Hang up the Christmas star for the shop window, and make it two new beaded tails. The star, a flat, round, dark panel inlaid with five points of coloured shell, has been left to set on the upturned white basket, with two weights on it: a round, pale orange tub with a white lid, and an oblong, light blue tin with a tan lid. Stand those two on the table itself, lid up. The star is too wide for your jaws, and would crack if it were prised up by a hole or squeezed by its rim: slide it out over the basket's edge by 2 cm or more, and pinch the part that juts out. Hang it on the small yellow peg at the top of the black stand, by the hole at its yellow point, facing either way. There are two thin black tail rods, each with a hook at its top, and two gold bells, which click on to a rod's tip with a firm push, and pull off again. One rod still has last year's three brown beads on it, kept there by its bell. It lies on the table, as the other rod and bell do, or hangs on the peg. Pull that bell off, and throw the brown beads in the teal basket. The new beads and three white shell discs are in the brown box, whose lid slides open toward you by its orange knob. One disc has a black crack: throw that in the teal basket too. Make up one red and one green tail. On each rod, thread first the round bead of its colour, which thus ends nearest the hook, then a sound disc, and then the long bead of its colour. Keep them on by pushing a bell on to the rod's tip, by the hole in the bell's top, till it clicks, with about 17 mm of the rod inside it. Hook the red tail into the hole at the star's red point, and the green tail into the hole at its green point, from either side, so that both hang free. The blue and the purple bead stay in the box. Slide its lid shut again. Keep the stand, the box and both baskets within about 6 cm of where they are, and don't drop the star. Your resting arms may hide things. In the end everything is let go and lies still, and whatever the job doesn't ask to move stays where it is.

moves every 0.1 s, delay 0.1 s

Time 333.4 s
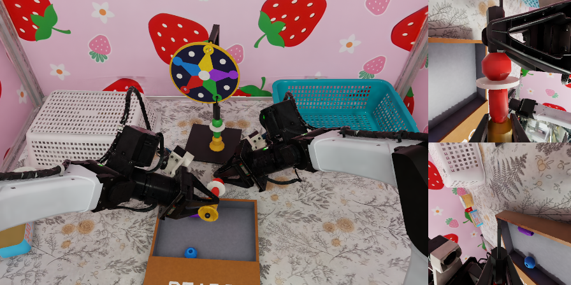C546 R504652368420558512553580472014 L502647347587550505550413503024

R499501496
R499501496
R499501496
R499501496
R499501496
R500501498499499500490 L501500498500500499500
R501501499500500499490 L502500495499501499500
R501501500 L502500495
R502501502500501499490 L501501494
R503501504501501499490 L501501495
R503501503 L501501495
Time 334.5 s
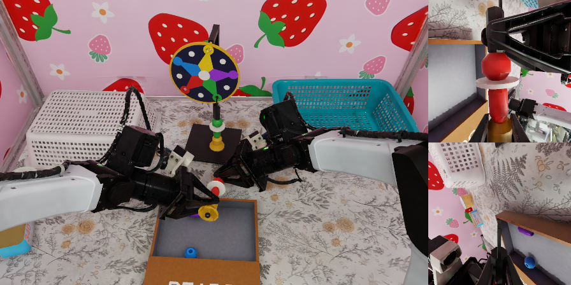C546 R504652368419558512553580472014 L502647347587550506550413502024

R503501503 L501501495
R503501503 L501501494
R502501503 L501501495
R502501502 L501501495
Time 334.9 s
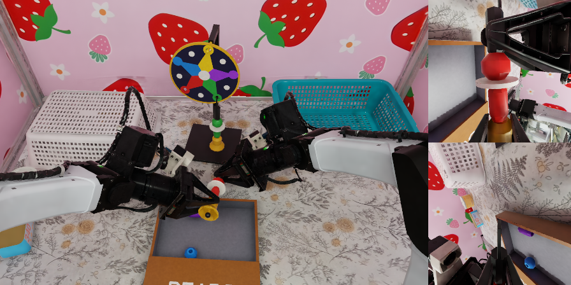C546 R504652368419558513553580472014 L502647347587549506549413501024

R502501502 L500501495
R502501502 L500501495
R502501502 L499501496
R502501502 L499501496
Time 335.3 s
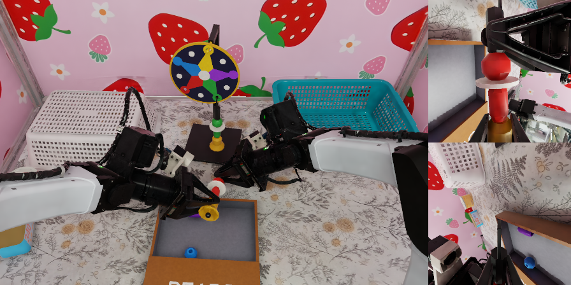C546 R505652368420558512553580472014 L503647347587549506549413502024

R502500503 L499501497
R501500503 L499501497
R501500503 L499500497
R501500503 L499500497
R501500503 L499500497
R501500503 L499500497
R501500503 L499500497
R501500503 L499500497
R501500503 L500501497
R501500503 L500500497498501500516
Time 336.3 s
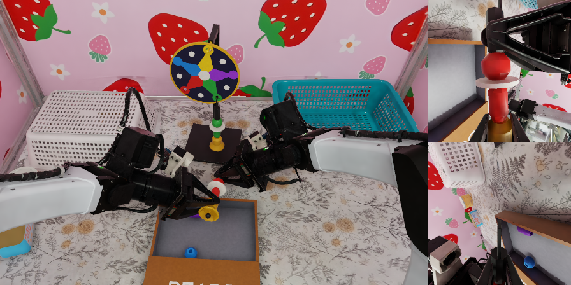C546 R505652368420558512554580472015 L503647347587549506549413502024

R501500503 L500501497498501500516
R501500503 L500501498498501500511
R501499504 L500502497
R501499504 L500503497
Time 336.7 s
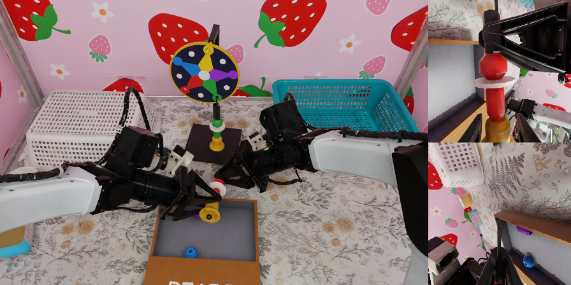C546 R505652368420559512554579471015 L502647347587549507549413502039

R501499504 L500503498
R501499504 L491497498
R501499504 L482492498
R500499503 L472487498500499500500
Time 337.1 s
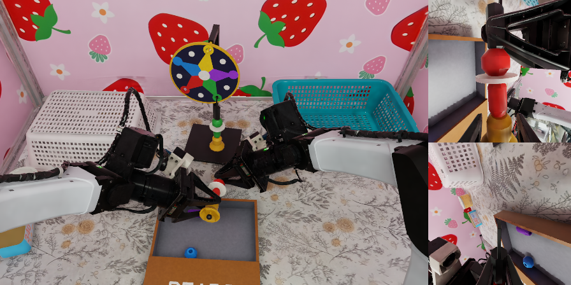C546 R505652368420559512554579471014 L501647346587550505550413504039

R500498503 L467483496502497500500
R499498502 L462485491502495500500
R500498502 L458493485500493500500
R499498502 L465503484498494501500
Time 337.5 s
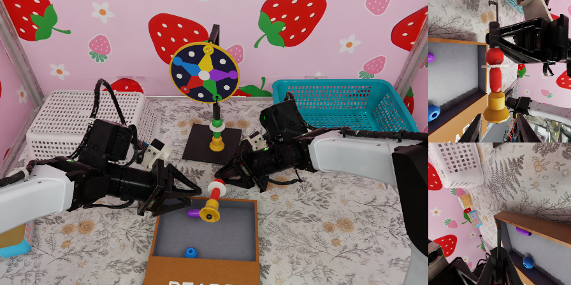C546 R505652368420559512554579472014 L491640347587548512548412504039

R497495504505502497490 L465506483497493501500
R493491506509504494490 L464506483497492501500
R492488508511505492490 L462505484497491501500
R491481510514506491490 L461504483497491501500
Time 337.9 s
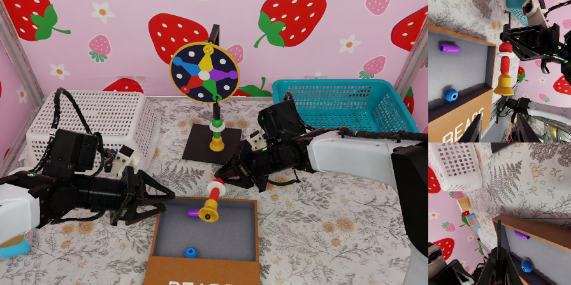C546 R504654369423562515557578473015 L479639343585548521547412509039

R492474514516507491490 L461504482497491501500
R495471515517508492490 L463507481496491501500
R496468515517508491490 L463507479496492501500
R496467514518508491490 L462507478496492500500
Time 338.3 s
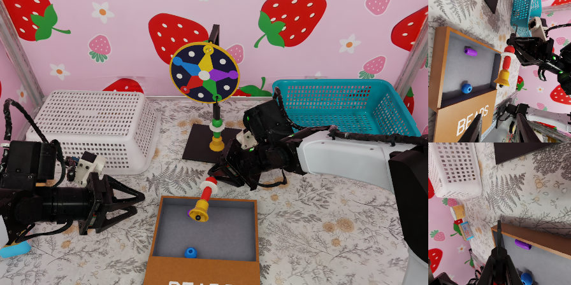C546 R501653371431568526564574479015 L465637341581548533546412514039

R496467515517508492490 L465507478495492500500
R497467515519509490490 L480507481496497499500
R497467516521510488490 L496507484496502499500
R496465517523511487490 L503506489497504498500
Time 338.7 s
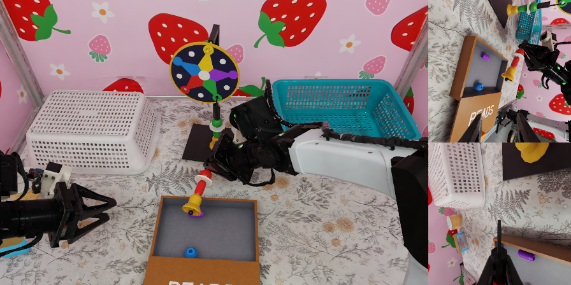C546 R499649374440570539571569485014 L454638337577549541545413520039

R496465518524512486490 L502505493497503498500
R498467520524513486490 L502504495497502498500
R500469522524514486490 L501504496497501499500
R500474523523514485490 L501503497
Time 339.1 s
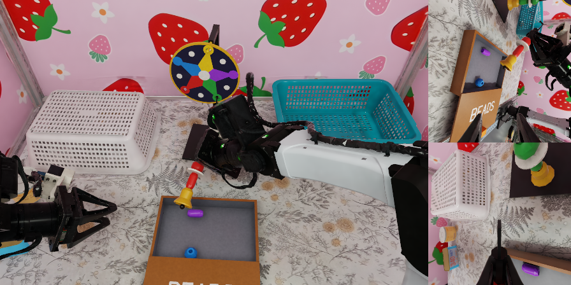C546 R495644377453568556579561493015 L455638335578549539545413520039

R499478524523514485490 L500503498
R497481524524514485490 L500502499
R498481523524514485490 L500502499
R497477523525514486490
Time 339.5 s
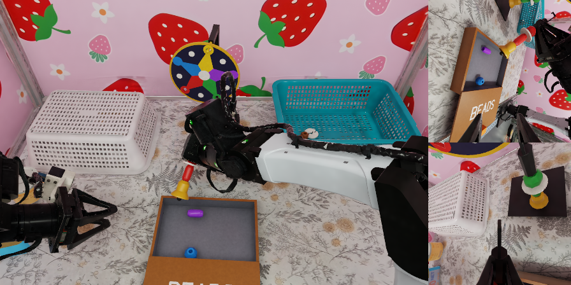C546 R493642382469562572588548497014 L455639335578550538545413521039

R497474524526514486490
R497473523526514487490
R498474522526515487490
R498476521526515487490
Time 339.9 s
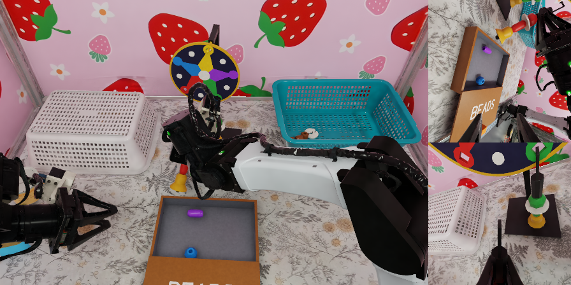C546 R490641387484550585594533498014 L455639335578550537545413521039

R498476520526515487490
R497477519526515487490
R497476518526515488490
R497476516526515488490
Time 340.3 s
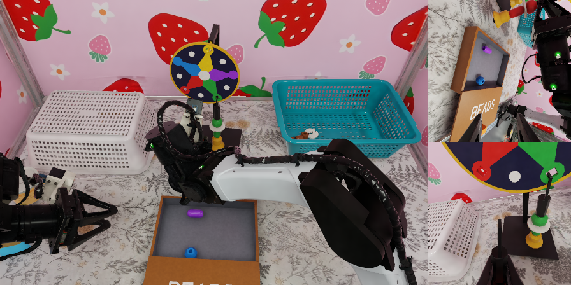C546 R487641392498533594598518496014 L455639335578550537545413521039

R497477515526515489490
R499477514524514490490
R500477514523513491490
R502475514520512494490
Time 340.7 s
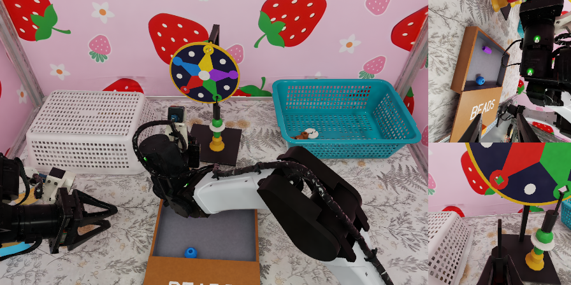C546 R484642398510512599599502490014 L455639335578550537545413521039

R504474516517510496490
R507475516513508499490
R508477515509506501490
R510482514506505502490
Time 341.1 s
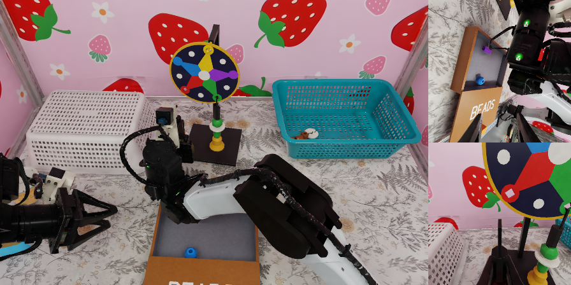C546 R482640402515497599599496485014 L455639335578550537545413521039

R508486509504504503490
R505491508503503503490
R503494508502502503490
R503495510502501503490
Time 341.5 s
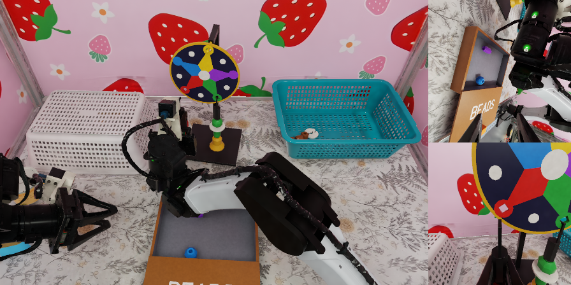C546 R484637405518493598598497481014 L455639335578550537545413521039

R505496511501501503490
R504496510
R502496507
R499497505
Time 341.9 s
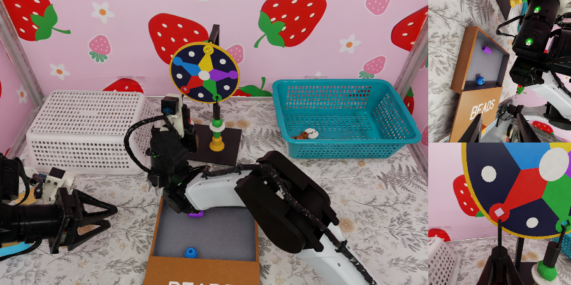C546 R486637407520493598598498479015 L455639335578550537545413521039

R498498503
R498498503
R498498503
R498498503
R499498503
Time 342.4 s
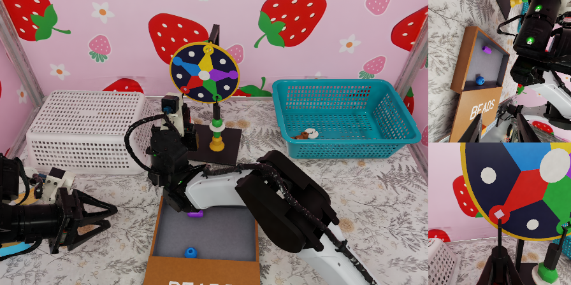C546 R485636408520493598598498480015 L455639335578550537545413521039

hold
hold
hold
hold
